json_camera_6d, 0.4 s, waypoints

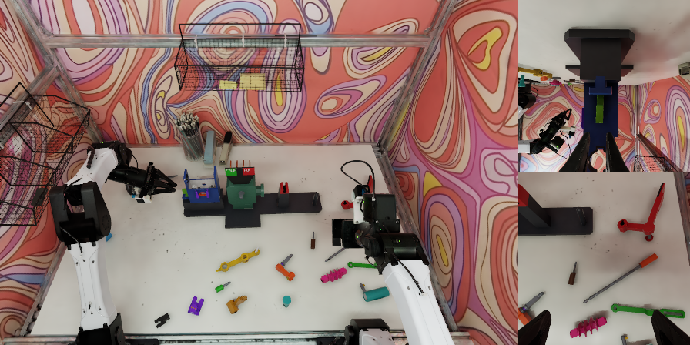R 251 150 783, 1 4 100, 100 -1 -1, 92. L -281 47 953, 87 29 39, -3 -77 64, 15. Camera 880, 0 -64 -77
{"right": {"position": [0.251, 0.150, 0.783], "rotation": [-0.009, -0.999, 0.042, 1.000, -0.009, -0.006], "gripper": 0.092}, "left": {"position": [-0.281, 0.047, 0.953], "rotation": [-0.488, 0.569, 0.662, -0.031, -0.769, 0.638], "gripper": 0.015}}

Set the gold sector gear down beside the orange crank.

{"right": {"position": [0.182, 0.158, 0.798], "rotation": [-0.423, -0.905, 0.032, 0.875, -0.400, 0.274], "gripper": 0.081}, "left": {"position": [-0.286, 0.060, 0.919], "rotation": [-0.645, 0.120, 0.755, 0.233, -0.910, 0.344], "gripper": 0.014}}
